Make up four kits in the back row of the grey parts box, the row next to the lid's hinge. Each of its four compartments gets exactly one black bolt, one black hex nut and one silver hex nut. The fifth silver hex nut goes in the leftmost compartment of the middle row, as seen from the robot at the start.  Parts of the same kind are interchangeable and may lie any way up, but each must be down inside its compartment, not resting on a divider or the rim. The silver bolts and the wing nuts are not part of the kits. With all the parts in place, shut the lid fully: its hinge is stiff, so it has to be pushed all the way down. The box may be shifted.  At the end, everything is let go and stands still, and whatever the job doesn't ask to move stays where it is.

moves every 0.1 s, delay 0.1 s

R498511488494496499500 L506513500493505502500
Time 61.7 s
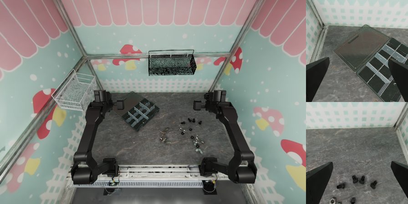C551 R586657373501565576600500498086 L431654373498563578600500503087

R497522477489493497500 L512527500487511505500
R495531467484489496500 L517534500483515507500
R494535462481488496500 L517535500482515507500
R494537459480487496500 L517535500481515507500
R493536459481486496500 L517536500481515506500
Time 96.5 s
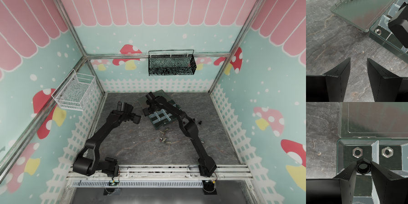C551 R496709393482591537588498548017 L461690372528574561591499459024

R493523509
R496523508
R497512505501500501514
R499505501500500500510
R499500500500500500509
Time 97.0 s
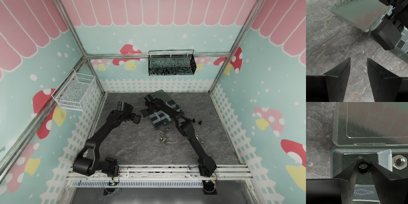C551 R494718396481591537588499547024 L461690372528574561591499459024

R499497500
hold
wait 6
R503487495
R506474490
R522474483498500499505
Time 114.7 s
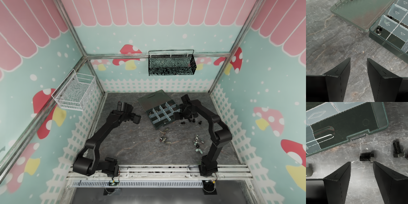C551 R563709370496599516599502514032 L461690372528574561591499459024

R542512454492512499500
R542512454492512498500
R541511455493512499500
R533509464494509499500
R525507473495507499500
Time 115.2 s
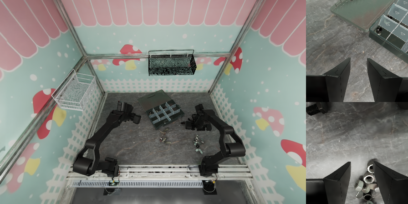C551 R584714348500600504600500492032 L461690372528574561591499459024

R512503487498503499500
R504500496
hold
hold
hold
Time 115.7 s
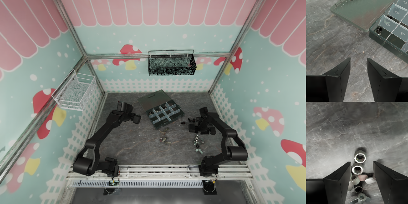C551 R589716343501600501599499488032 L461690372528574561591499459024

R499509500500502501500
R499519500500503500500
R499521499
R499517499
R499515499
R500515500
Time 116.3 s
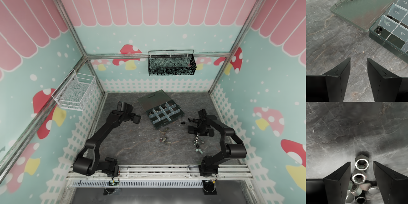C551 R588723342501600501599499485032 L461690372528574561591499459024

R500508501500501501467
R500503499500501501467
R501500500500500500480
R500501499500500500482
R500500500500500500482
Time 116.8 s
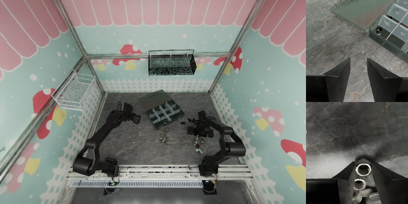C551 R588726342501600501599499485019 L461690372528574561591499459024

R499500500500500500482
R500492500
R500484500
R501471500
R501464499
R500476499
R500492500
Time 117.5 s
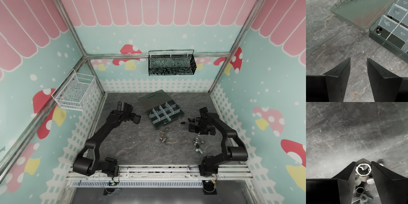C551 R588715342501600501599499485019 L461690372528574561591499459024

hold
hold
hold
R491497511502497500490
R481494522504494500490
R467490535506490501490
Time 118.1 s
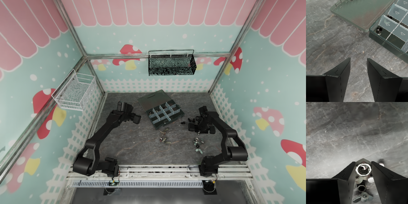C551 R586713345501600502599499488019 L461690372528574561591499459024

R461488543507489501490
R457486546508488502490
R458487546508487502490
R458488547508487501490
R457490547508487501490
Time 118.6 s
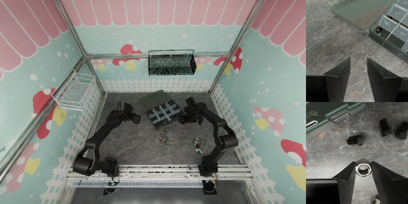C551 R567708367497599514600502508019 L461690372528574561591499459024

R456493547508487501490
R457495547508487501490
R457496547508487501490
R457497547508487501490
R457497547508488502490
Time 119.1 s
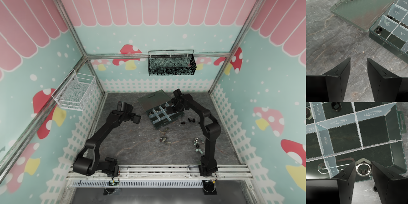C551 R545706391491596526595501531019 L461690372528574561591499459024

R458497546508488501490
R466503537506490501490
R475510529505492501490
R485518519502496500490
R490521513
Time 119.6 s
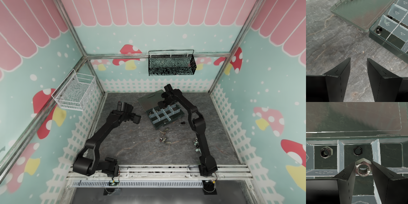C551 R528709410484593534588499547019 L461690372528574561591499459024

R494523509
R495523507
R498514504500500500514
R499505501500500500510
R501499501500500501509
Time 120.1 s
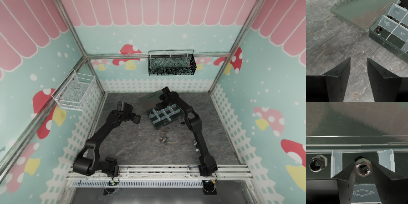C551 R525719413483593533588499548026 L461690372528574561591499459024

hold
hold
hold
hold
hold
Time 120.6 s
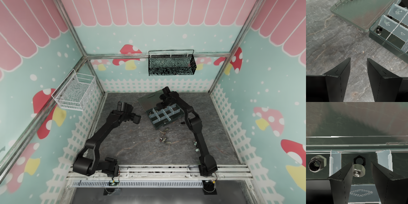C551 R526718413483593533588499547026 L461690372528574561591499459024

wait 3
R503487495
R506472490
R516471475498505500505
R527479464496511500505
R536493455493516500500
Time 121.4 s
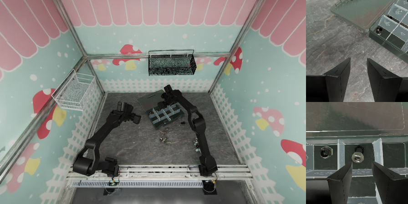C551 R530709406484593533590500544029 L461690372528574561591499459024

R540500452492518500500
R541505449492518500500
R541504450492518500500
R542504450492518500500
R542505449492518500500
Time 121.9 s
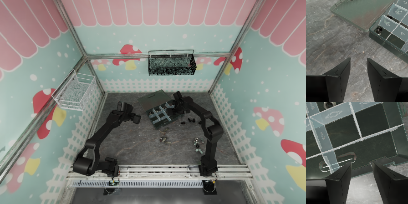C551 R550708382493597524599503514030 L461690372528574561591499459024

R541507449492518500500
R541509450492518500500
R540511450492518500500
R540512449492518500500
R540512450492518500500
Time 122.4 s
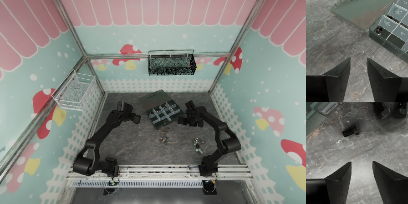C551 R570711356499599511598503482030 L461690372528574561591499459024

R540512451492518500500
R532509460493514500500
R524507470495511500500
R511503486498505500500
R504501496
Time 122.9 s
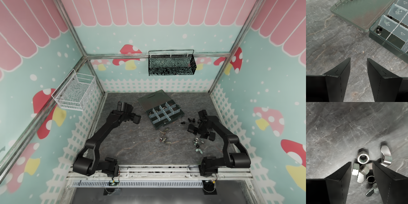C551 R586716336501600501591499458030 L461690372528574561591499459024

hold
hold
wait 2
R499509501
R499519500500501500500
R499521500
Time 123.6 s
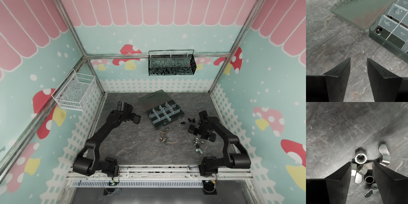C551 R586718336501600501591499458030 L461690372528574561591499459024

R499517501
R500515500
R500515499
R500509500500500500469
R500503500500500500469
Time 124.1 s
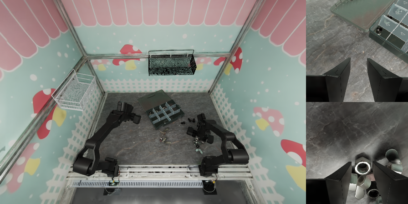C551 R586726336501600501590499457025 L461690372528574561591499459024

R500501499500500500480
R500500500500500500482
R500500499499501500482
R500500499499501500482
R500492500
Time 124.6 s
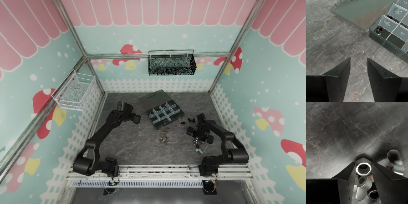C551 R586726336501600501590500457019 L461690372528574561591499459024

R500484500
R500472500
R500464499
R500475500
R500492499
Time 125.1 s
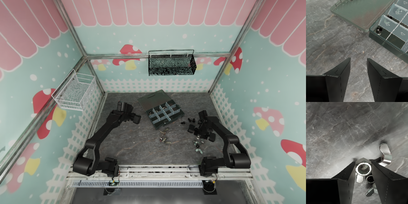C551 R586715336501600500590500457019 L461690372528574561591499459024

hold
hold
hold
R494497513502496500490
R487494526504491500490
R478490542507486500490
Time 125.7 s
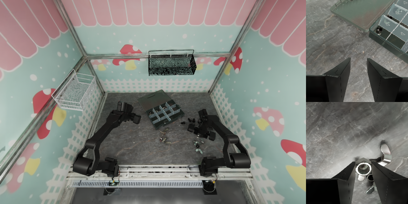C551 R584714339501600502592500460019 L461690372528574561591499459024

R473488551509483500490
R470487556509482500490
R470487556509482500490
R471488556509482500490
R471489556509482500490
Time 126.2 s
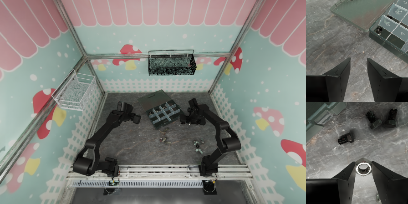C551 R571708365498599516599504489019 L461690372528574561591499459024

R470492556509482499490
R469495557509482500490
R470496557509482500490
R471496557509482500490
R470497556509482499490
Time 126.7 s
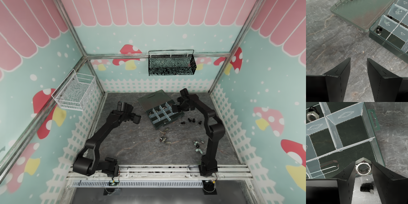C551 R557706394491595529598503521019 L461690372528574561591499459024

R469497556509482500490
R474502547507484500490
R478507539506486500490
R485516526503492500490
R491520517
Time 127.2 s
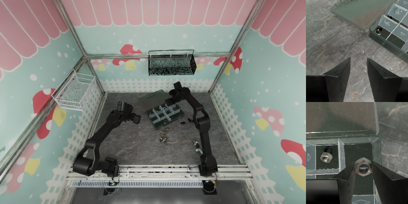C551 R544708417482591537589499546019 L461690372528574561591499459024

R494523510
R495523508
R497513504501500500514
R500505501500500500510
R500500500500500500509
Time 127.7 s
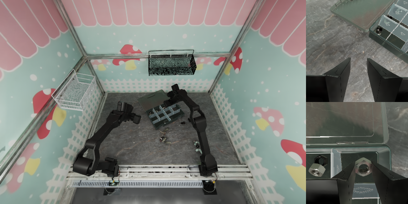C551 R542718421481591537588499548026 L461690372528574561591499459024

hold
hold
hold
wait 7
R503486495
R505473489
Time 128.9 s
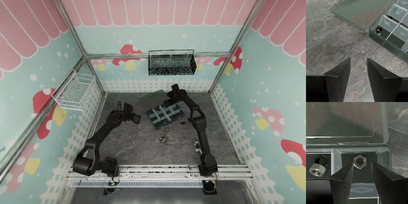C551 R542717421481591537588499548026 L461690372528574561591499459024

R513474472498497498509
R520483458496495496509
R524496447494493494500
R524501442494492494500
R524503441494491494500
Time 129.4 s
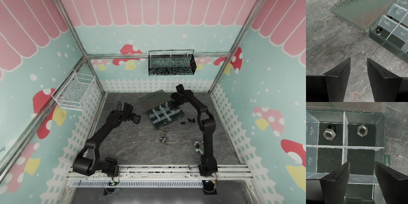C551 R550708403484594530584497554036 L461690372528574561591499459024

R525504441494491494500
R526504441494491494500
R525505441494491494500
R525507441494491494500
R525509441494491494500
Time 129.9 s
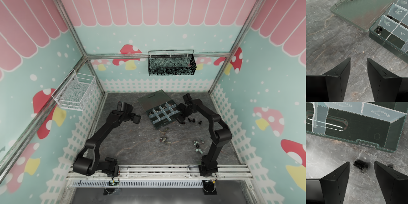C551 R562709373489598518574496567036 L461690372528574561591499459024

R525510442494491494500
R526510442494491494500
R525511442494491494500
R525511443494491494500
R520508455495493495500
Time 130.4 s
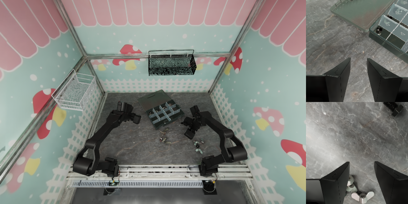C551 R574713344496600506562497578036 L461690372528574561591499459024

R515506466496495496500
R507503483498498498500
R502501494
hold
hold
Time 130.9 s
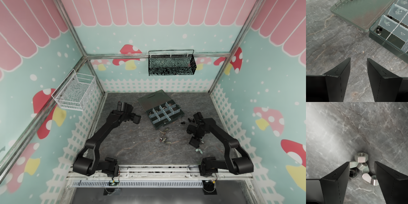C551 R579715332501600501557498582036 L461690372528574561591499459024

R501509501
R502519502
R502521501
R501517500
R500515500
R500514500
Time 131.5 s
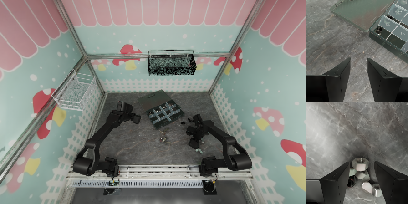C551 R580723333501600502557498582036 L461690372528574561591499459024

R500509500500501500464
R500503500500501500464
R500500499500500500477
R500500499500500500479
R500501499500500500479
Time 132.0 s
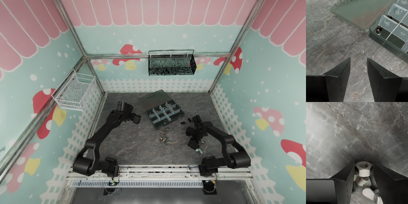C551 R580725333500600502558498582022 L461690372528574561591499459024

R500501500500500500479
R500492500
R500484498
R500471500
R500464500
R501476501
R500492500
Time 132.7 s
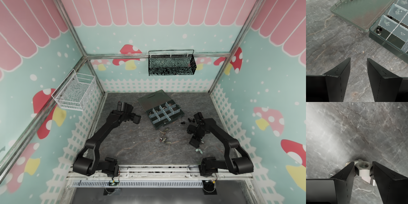C551 R580715332501600502558498582022 L461690372528574561591499459024

hold
hold
hold
R485497509501502501490
R471495517502505502490
R455491528503508503490
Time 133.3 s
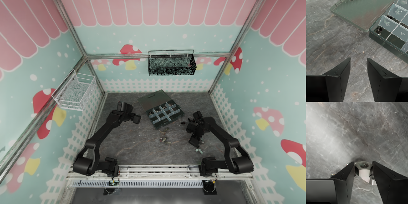C551 R576713334500600503559498581022 L461690372528574561591499459024

R445490533503509504490
R440489536503510504490
R441489535503511504490
R442489535504510504490
R441489535504510504490
